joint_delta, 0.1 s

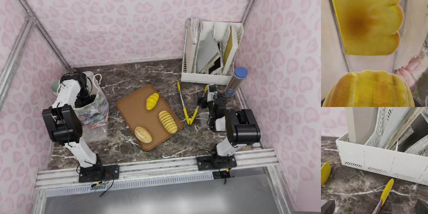R joints -5 88 13 62 -7 -4, 372 -315 105, 97 4 -24, 5 -100 5, 93. L joints 5 106 86 -75 0 -7, 322 338 104, -9 -1 -100, 22 -97 -1, 80. Camera -176 -10 979, 48 -3 -88, -9 -100 -2

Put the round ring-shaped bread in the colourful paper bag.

L501544435583506501487
